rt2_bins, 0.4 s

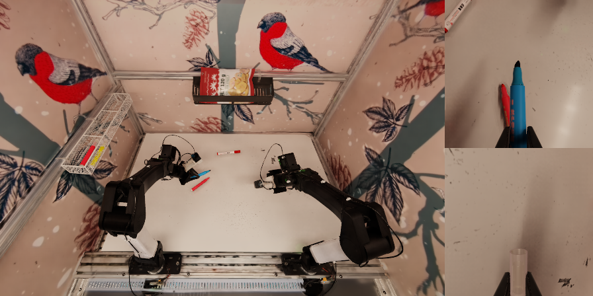R 323 -173 101, 36 35 -86, 88 18 44, 14. L 357 168 106, 24 -66 -72, -88 -46 14, 14. Camera -100 46 874, 64 0 -77, 0 -100 1

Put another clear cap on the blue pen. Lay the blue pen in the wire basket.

0 130 163 135 133 106 128 255 118 115 136 123 147 111 255
